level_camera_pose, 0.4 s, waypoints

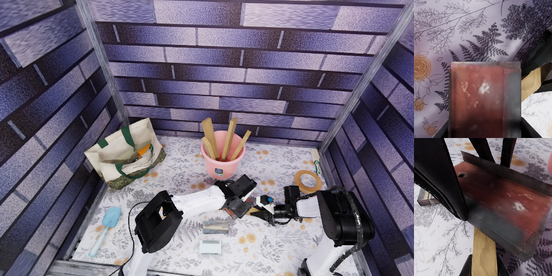R 211 857 386, -89 41 18, 20 0 98, 18. L 144 818 396, 33 90 28, 64 0 -76, 62. Camera 885, 0 71 70, 100 -1 0
R553714346411541518520500598018 L536705349533590528564500424062

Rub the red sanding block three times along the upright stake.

R553716346412544518520500598000 L520706351529592526563502423043
